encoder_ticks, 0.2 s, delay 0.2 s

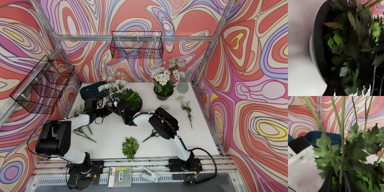R joints 55 127 81 37 20 -3, 407 165 153, 82 55 -15, 57 -81 11, 17. L joints -5 88 39 8 36 -33, 364 175 90, 55 -64 -54, -5 -67 74, 4. Camera -145 -34 857, 64 -2 -77, -2 -100 1
2674,3489,2965,2469,2274,2016,17,1992,3047,2488,2135,2462,1674,4

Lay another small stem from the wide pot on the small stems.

2670,3490,2965,2462,2267,2017,16,1992,3055,2479,2095,2449,1671,3
